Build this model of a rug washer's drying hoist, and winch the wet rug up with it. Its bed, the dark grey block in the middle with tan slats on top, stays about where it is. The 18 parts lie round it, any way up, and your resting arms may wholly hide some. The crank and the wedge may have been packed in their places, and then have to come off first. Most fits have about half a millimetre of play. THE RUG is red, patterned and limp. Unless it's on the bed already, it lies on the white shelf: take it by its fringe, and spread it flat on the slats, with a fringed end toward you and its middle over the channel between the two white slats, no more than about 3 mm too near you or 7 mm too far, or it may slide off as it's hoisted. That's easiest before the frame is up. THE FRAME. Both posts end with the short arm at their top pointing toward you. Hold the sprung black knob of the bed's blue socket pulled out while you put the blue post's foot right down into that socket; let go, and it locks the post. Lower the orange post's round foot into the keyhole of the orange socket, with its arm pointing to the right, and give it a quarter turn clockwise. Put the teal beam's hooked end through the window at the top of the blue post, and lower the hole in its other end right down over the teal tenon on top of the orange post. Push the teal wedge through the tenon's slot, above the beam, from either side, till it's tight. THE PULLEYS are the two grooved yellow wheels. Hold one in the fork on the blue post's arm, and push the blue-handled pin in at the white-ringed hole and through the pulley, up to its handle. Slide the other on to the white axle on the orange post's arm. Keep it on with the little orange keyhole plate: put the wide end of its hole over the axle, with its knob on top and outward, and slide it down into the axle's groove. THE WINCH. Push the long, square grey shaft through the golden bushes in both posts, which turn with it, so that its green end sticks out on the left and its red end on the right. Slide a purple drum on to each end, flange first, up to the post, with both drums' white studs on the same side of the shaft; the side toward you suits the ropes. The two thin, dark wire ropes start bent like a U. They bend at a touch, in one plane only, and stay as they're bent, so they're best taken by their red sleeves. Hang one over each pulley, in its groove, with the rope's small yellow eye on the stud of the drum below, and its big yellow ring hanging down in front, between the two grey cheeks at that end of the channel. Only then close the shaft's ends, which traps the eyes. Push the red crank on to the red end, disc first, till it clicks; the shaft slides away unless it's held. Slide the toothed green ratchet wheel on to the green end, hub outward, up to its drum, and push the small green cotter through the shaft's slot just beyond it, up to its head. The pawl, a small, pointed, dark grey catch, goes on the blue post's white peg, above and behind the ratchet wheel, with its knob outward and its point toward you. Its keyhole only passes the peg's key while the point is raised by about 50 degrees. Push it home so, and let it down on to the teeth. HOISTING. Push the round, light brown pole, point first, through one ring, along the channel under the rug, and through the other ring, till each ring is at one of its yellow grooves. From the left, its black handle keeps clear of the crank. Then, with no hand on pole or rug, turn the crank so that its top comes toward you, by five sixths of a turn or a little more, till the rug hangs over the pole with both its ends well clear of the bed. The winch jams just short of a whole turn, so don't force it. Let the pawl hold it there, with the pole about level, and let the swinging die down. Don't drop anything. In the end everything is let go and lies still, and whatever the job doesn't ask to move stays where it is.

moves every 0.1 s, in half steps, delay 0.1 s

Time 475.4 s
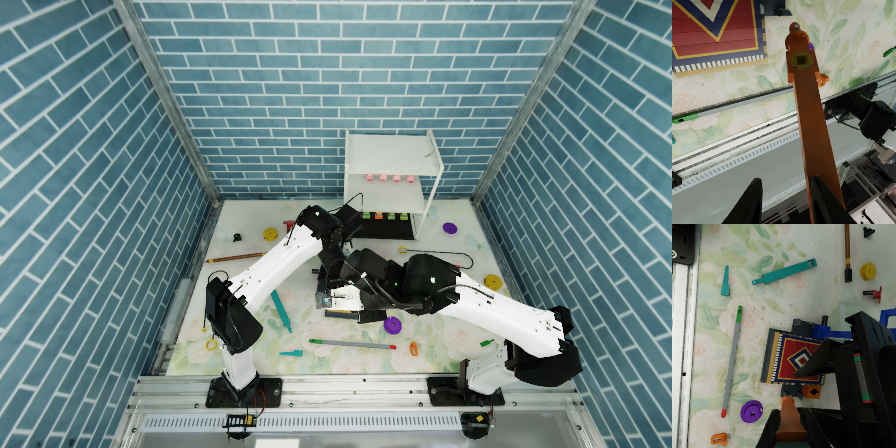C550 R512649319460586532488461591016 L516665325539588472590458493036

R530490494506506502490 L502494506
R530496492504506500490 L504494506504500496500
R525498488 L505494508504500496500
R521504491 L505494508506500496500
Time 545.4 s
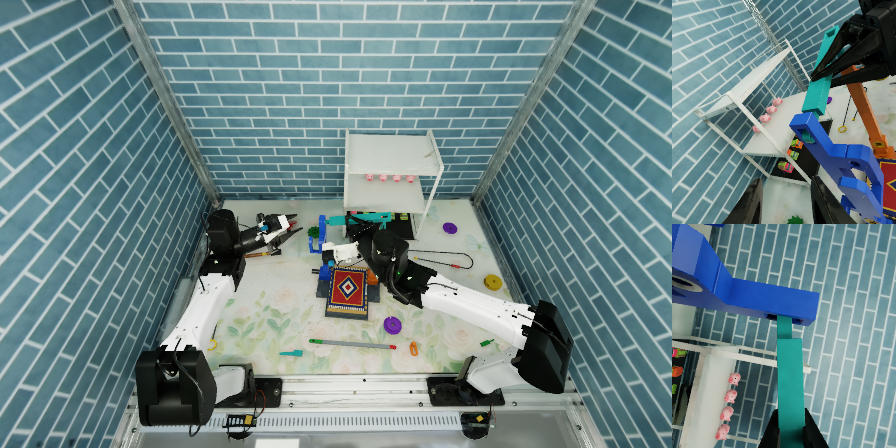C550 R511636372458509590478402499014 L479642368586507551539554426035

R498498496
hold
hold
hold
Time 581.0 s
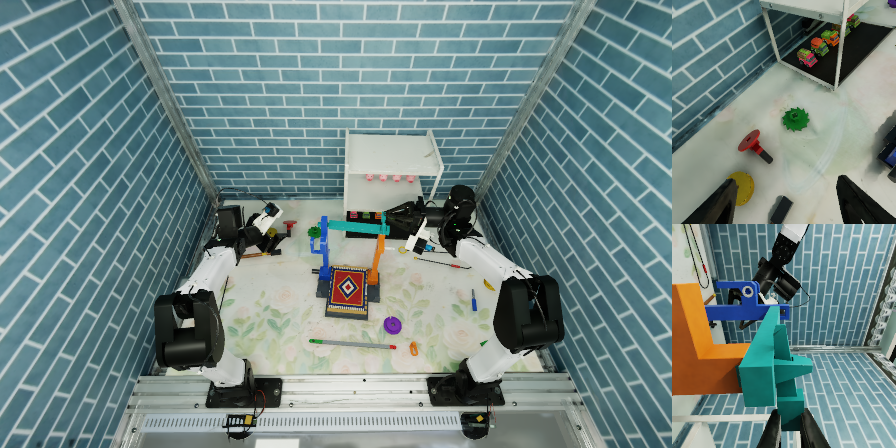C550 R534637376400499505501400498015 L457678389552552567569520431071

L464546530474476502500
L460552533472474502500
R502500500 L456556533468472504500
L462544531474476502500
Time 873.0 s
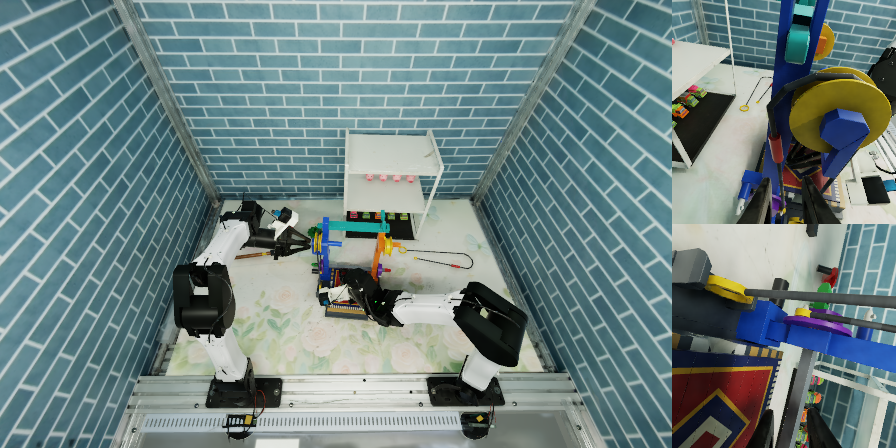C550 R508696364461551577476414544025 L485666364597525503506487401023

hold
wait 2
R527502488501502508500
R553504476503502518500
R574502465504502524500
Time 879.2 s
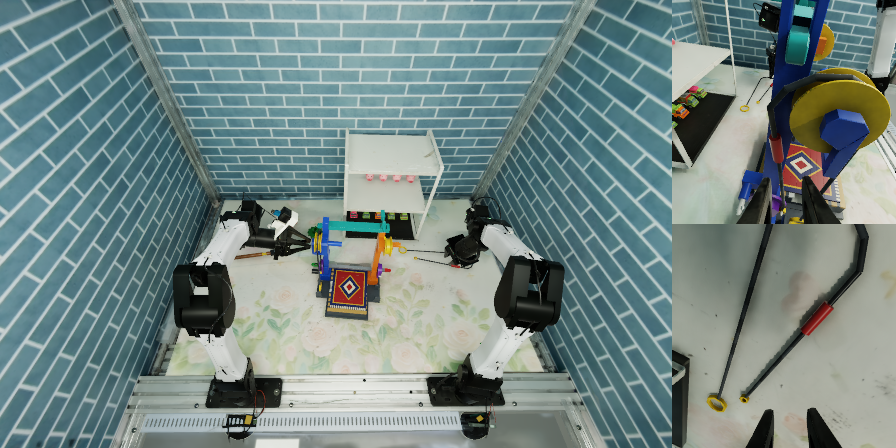C550 R601705378485597519534523409025 L485666364597525503506487401023

R531514490465548518500
R529514488465548518500
R525514486465546518500
R521514483467540518500
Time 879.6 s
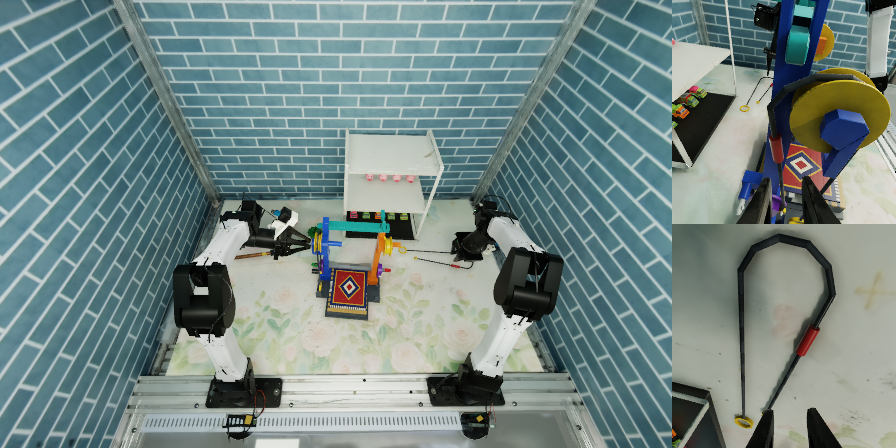C550 R606705381481597514509516402025 L485666364597525503506487401023

R517514481469534516500
R509514477475524512500
R507514478475520510500
R507514480475520510500
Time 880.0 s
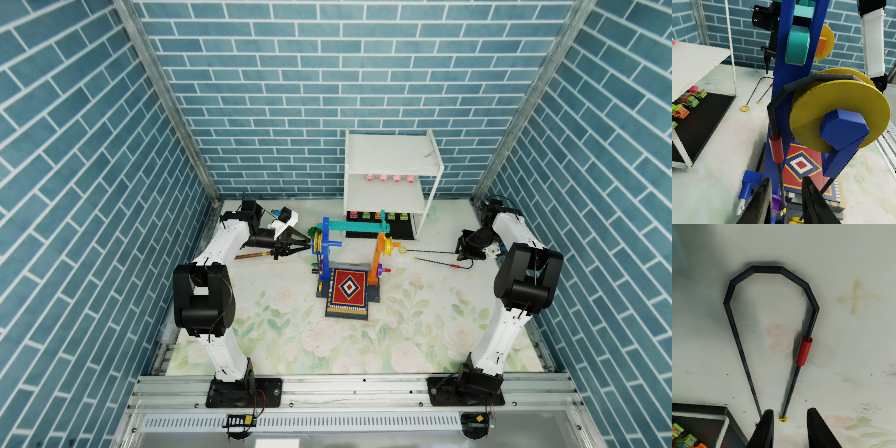C550 R609705382477597511492509401025 L485666364597525503506487401023

R513514485475522512500
R517514483475524512500
R511514479477518510500
R502512476478510507500
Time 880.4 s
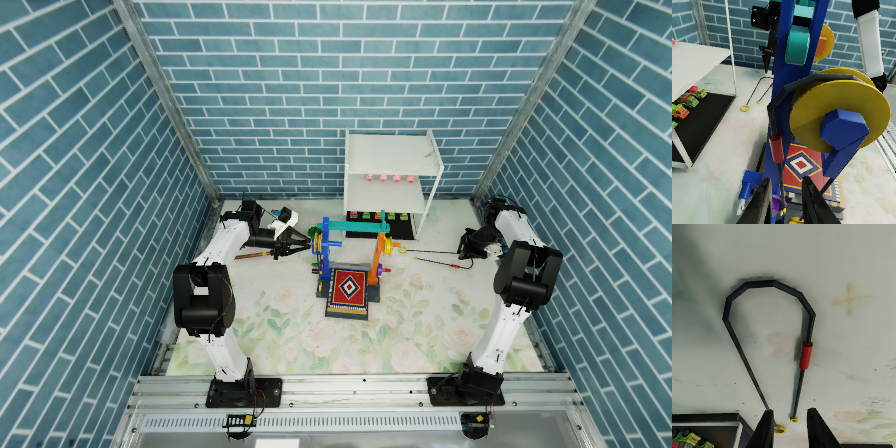C550 R611705384475596509481504402025 L485666364597525503506487401023

R496512476482504505500
R496512476484502505500
R497514478484502505500
R497514478484500505500
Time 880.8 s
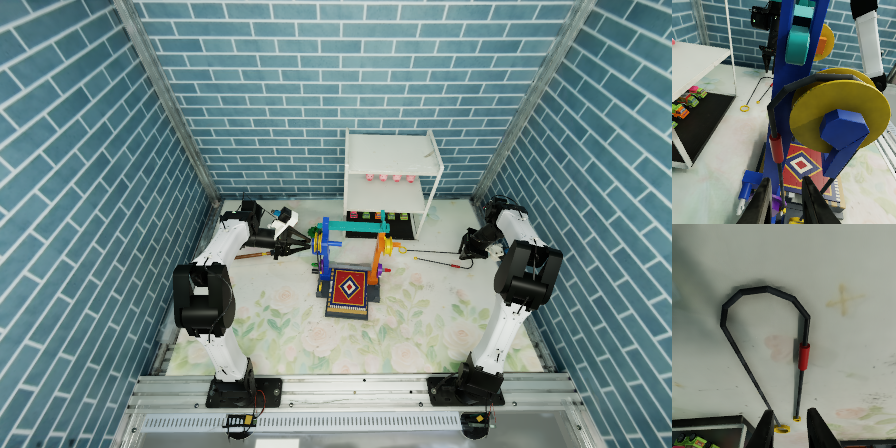C550 R612705383474596507478502402025 L485666364597525503506487401023

R497512480486500505500
R499506484490500503500
R499500490
R502498496
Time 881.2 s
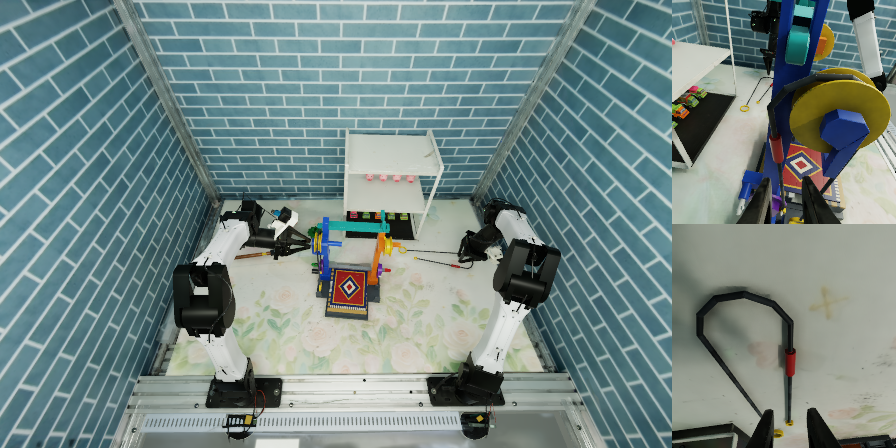C550 R611706381472596502478495403025 L485666364597525503506487401023

hold
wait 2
R496520502
R492536503
R490542503
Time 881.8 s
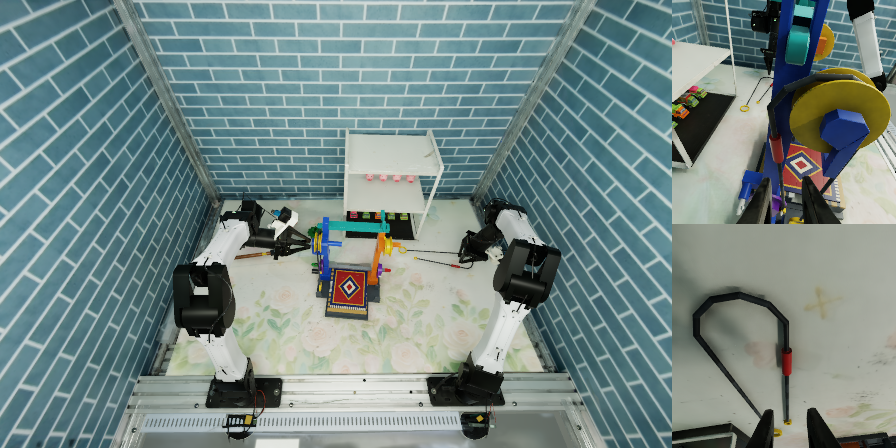C550 R611706381472596501478495403025 L485666364597525503506487401023

R488548501
R490542505
R488538507
R488532507
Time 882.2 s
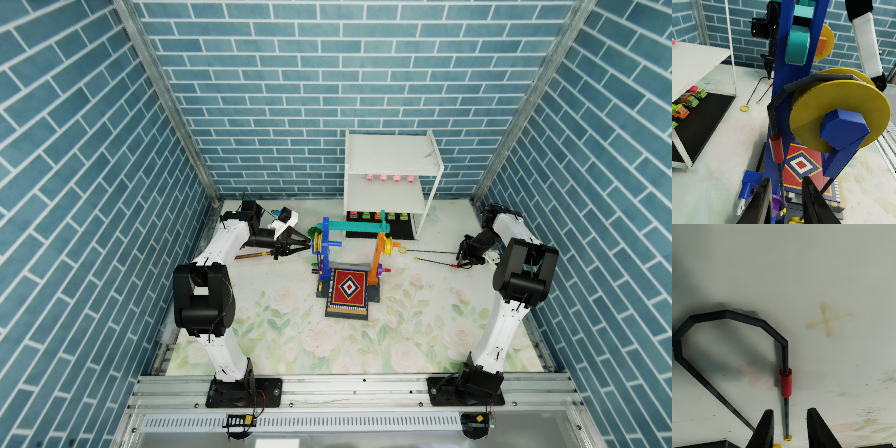C550 R611712380472596501477494403025 L485666364597525503506487401023

R486528505
R486526503
R486528503
R486530501
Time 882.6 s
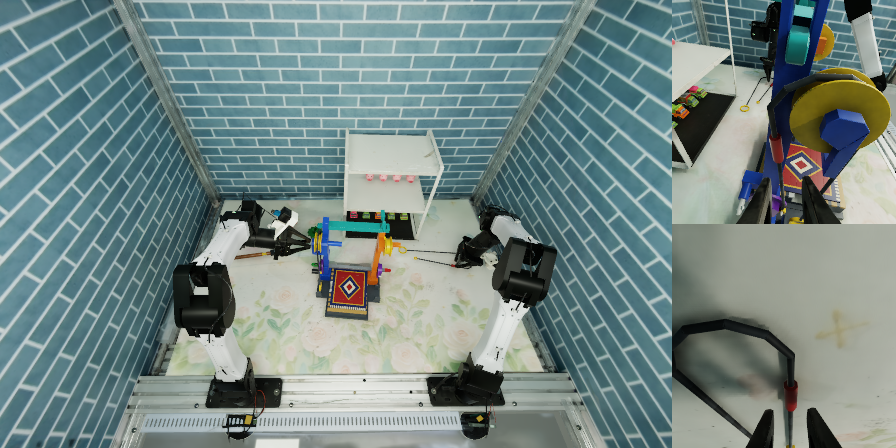C550 R611715381472596501477495403025 L485666364597525503506487401023

R486526501
R486520501
R488514501
R488512499
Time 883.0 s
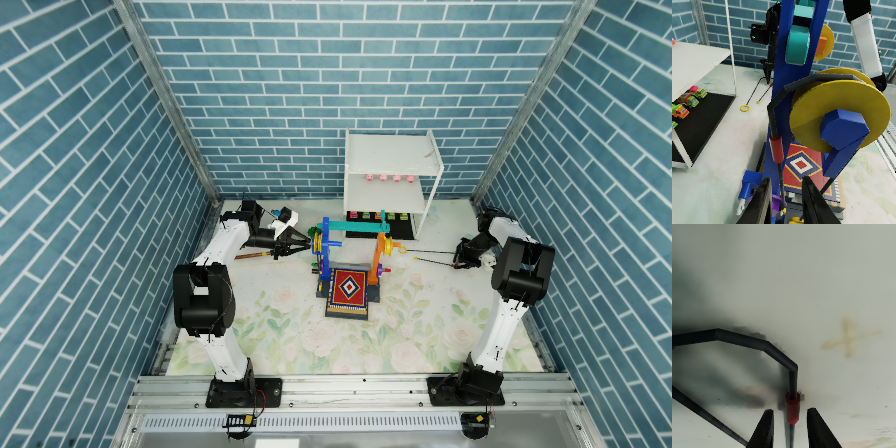C550 R610717381472596501477495403025 L485666364597525503506487401023

R490512499
R490512499
R490508499
R494506500
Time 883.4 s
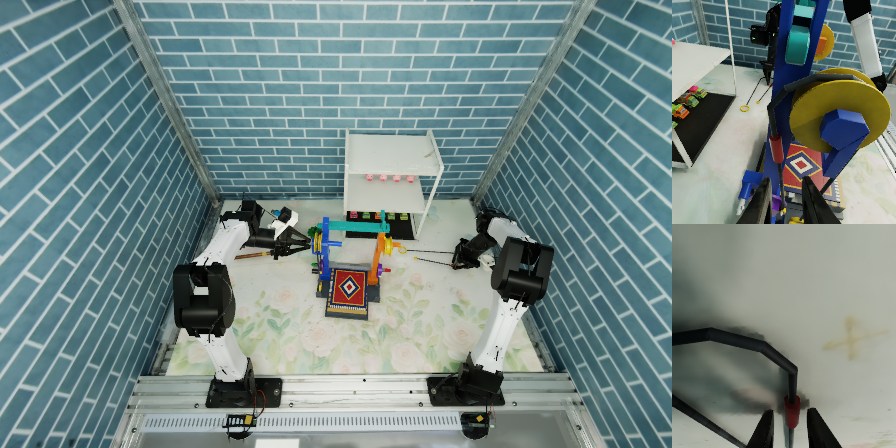C550 R609718381472596501477495403025 L485666364597525503506487401023

hold
hold
R498504500502500500476
R498502500502500500476
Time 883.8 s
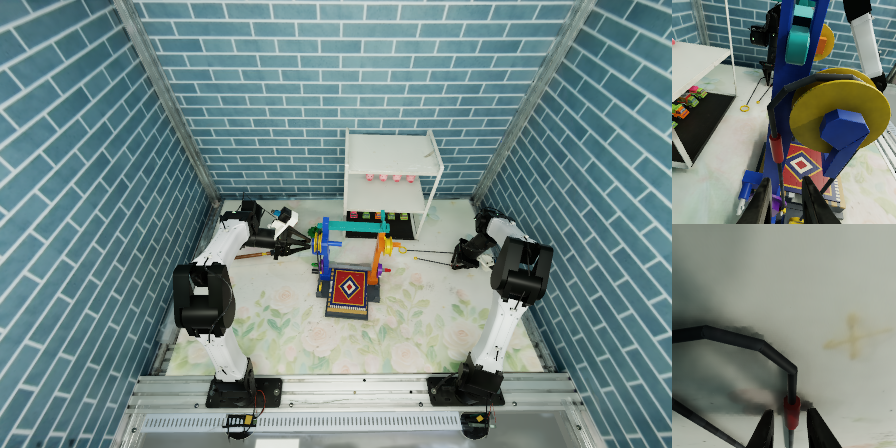C550 R609718382472596502477495403017 L485666364597525503506487401023

R498502494498500500492
R497502492498500500493
R497502492498498500493
R497502492498498500493
R497502492
R497502492
R497488492
R497474492
R497448492
R497422490
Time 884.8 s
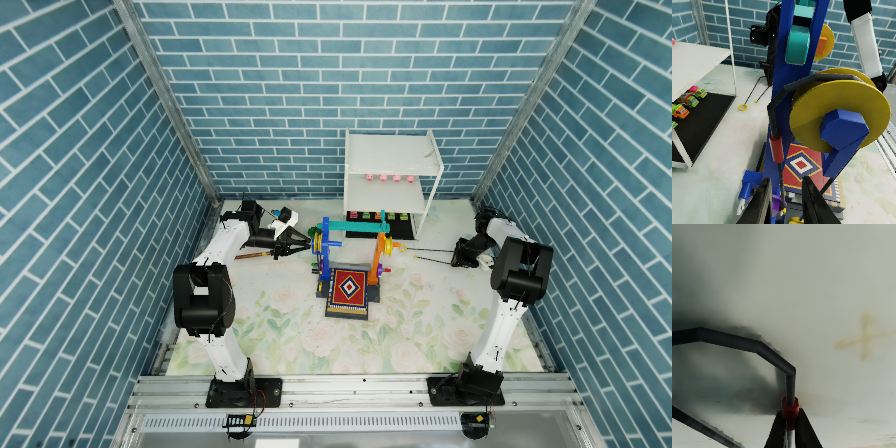C550 R609718382472596503477496403008 L485666364597525503506487401023

R500426496
R502436500
R502450496
R502456498
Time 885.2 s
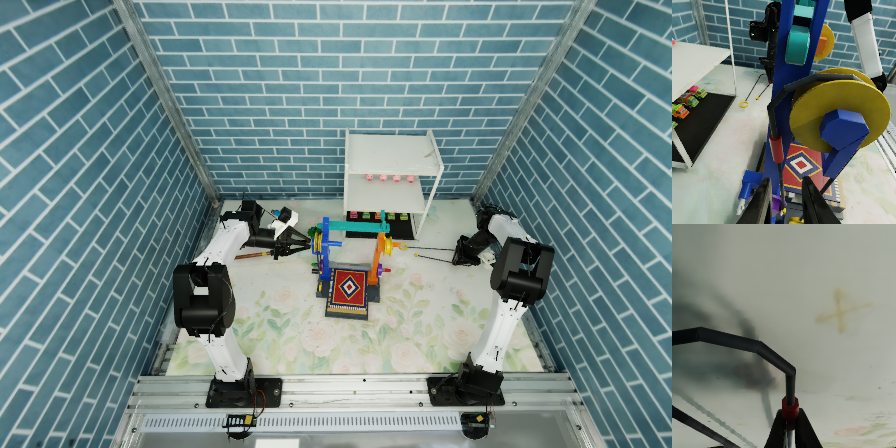C550 R608714381471596500477493403008 L485666364597525503506487401023

R502456502
R504456504506500498493
R504462506506500498493
R502474506
